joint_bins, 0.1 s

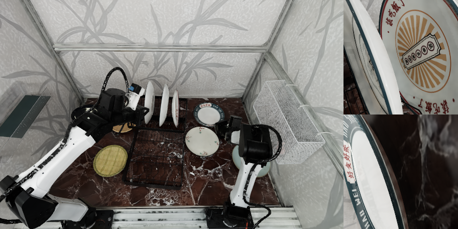R joints -11 122 58 24 -25 69, 499 -333 18, 77 27 -58, -54 -21 -81, 5. L joints -31 82 83 -32 10 -9, 353 55 337, 64 -58 -50, -57 -80 21, 5. Camera -114 -41 887, 63 -2 -78, -1 -100 1

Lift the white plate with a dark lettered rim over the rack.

128 128 128 128 128 128 0 128 128 128 128 128 128 0
